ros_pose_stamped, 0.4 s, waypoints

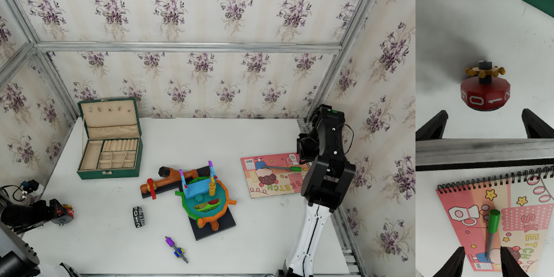R 456 -447 88, 10 7 -99, -99 6 -9, 42. L 211 442 77, 32 -22 -92, 25 -92 31, 89. Camera -113 -62 867, 65 -1 -76, 0 -100 2
right_pose: {position: {x: 0.4561, y: -0.4468, z: 0.0878}, orientation: {x: -0.685, y: 0.726, z: -0.009, w: 0.059}}
right_gripper: {position: 0.0415}
left_pose: {position: {x: 0.2110, y: 0.4419, z: 0.0771}, orientation: {x: 0.968, y: 0.151, z: 0.147, w: 0.137}}
left_gripper: {position: 0.0887}

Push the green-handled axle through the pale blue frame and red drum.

right_pose: {position: {x: 0.4441, y: -0.4528, z: 0.0738}, orientation: {x: -0.672, y: 0.740, z: 0.025, w: 0.021}}
right_gripper: {position: 0.0419}
left_pose: {position: {x: 0.2110, y: 0.4419, z: 0.0771}, orientation: {x: 0.968, y: 0.151, z: 0.148, w: 0.137}}
left_gripper: {position: 0.0886}
